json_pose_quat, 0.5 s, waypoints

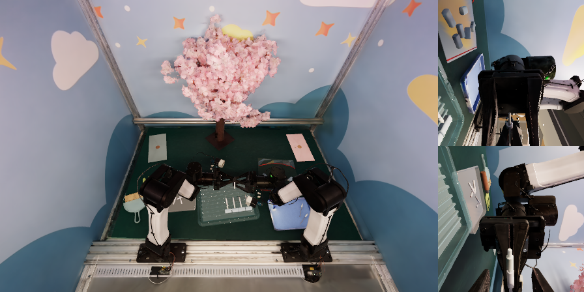R 265 -15 137, 3 100 -1, 3 1 100, 42. L 278 1 136, -3 -100 0, 1 0 100, 4. Camera -128 66 883, 63 0 -77, 0 -100 0
{"right": {"position": [0.265, -0.015, 0.137], "rotation": [0.000, -0.022, -0.712, -0.702], "gripper": 0.042}, "left": {"position": [0.278, 0.001, 0.136], "rotation": [0.706, 0.708, -0.008, -0.016], "gripper": 0.004}}

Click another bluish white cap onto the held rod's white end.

{"right": {"position": [0.262, -0.069, 0.133], "rotation": [0.071, -0.151, -0.731, -0.662], "gripper": 0.049}, "left": {"position": [0.286, 0.006, 0.135], "rotation": [0.706, 0.708, 0.004, -0.007], "gripper": 0.001}}
